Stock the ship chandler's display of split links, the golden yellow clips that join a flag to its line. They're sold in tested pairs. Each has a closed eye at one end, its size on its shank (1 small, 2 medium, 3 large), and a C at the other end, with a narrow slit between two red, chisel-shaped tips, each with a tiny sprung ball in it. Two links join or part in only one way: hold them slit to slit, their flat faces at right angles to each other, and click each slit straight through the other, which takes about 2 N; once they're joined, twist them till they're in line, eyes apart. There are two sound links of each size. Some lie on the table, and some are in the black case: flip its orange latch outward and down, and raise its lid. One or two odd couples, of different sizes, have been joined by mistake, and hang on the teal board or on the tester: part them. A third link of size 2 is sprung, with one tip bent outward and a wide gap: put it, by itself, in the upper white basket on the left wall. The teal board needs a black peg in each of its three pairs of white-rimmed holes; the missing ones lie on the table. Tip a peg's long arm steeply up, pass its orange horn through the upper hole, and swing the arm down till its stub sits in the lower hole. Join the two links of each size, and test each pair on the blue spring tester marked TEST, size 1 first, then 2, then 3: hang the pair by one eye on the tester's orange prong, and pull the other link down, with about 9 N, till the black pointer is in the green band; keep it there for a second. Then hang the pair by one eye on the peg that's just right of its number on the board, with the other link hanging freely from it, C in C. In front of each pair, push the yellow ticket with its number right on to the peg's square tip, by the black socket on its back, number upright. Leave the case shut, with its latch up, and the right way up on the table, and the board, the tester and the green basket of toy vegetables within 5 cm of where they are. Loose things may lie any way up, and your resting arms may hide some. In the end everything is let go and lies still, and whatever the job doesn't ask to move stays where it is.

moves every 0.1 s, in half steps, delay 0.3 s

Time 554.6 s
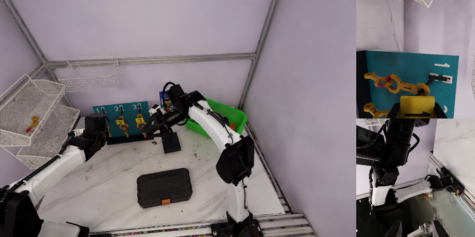C546 R465627351413532463534594501033 L406649384463544582496411546031

L502522496518502505490
L502520494530502508490
L505518492534504508490
L506516496533506510490
L508514499533506510490
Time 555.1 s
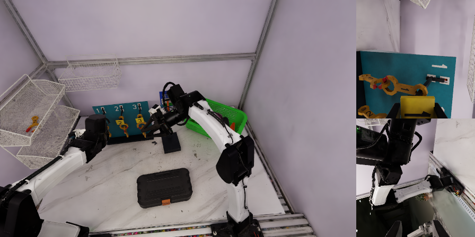C546 R465627351413532463534594501033 L405650385462538584496408539031

L510510501535506512490
L510506503537504512490
L510504503525504510490
L510504499514504507490
L510504495504504504490
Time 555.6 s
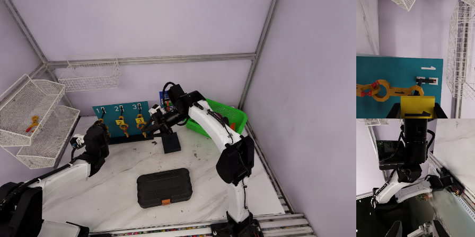C546 R465627351413532463534594501033 L404650386460514591499401515031

L510504495502504504490
L510508495500506504490
L512508495500506502490
L512508497498506502490
L510504499
